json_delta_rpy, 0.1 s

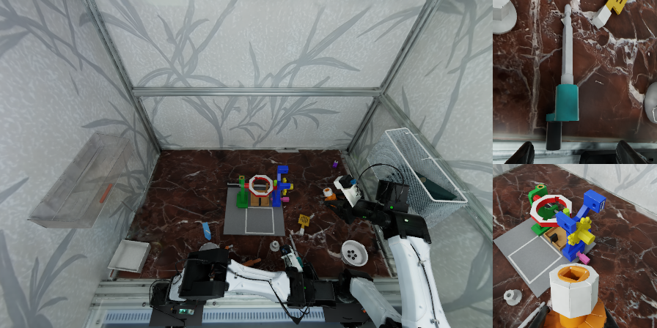R 240 -237 274, 62 57 -55, 68 -74 0, 37. L 61 -142 80, 52 -33 -79, 22 -84 49, 62. Camera -111 61 894, 64 -1 -77, -1 -100 0

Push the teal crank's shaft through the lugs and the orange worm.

{"right": {"grip": 0.00}, "left": {"position": {"x": -0.3, "y": 0.0, "z": 0.4}, "rotation": {"roll": -0.2, "pitch": 0.2, "yaw": 0.0}}}
